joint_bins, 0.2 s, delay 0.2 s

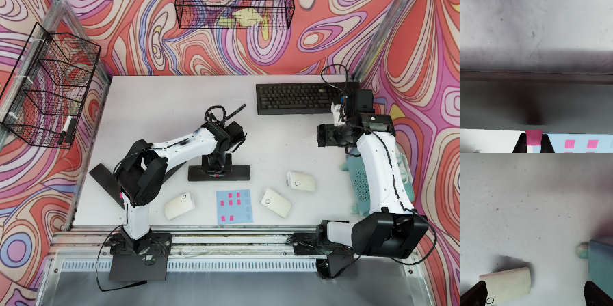R joints -4 75 73 -65 -1 -4, 293 -321 208, 40 0 -92, 0 -100 0, 80. L joints -47 112 82 -63 0 -47, 240 53 54, -4 4 -100, 2 -100 -4, 11. Camera -142 -2 945, 46 1 -89, 0 -100 -1

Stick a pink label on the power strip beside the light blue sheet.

128 128 128 128 128 128 221 128 129 129 127 128 128 0
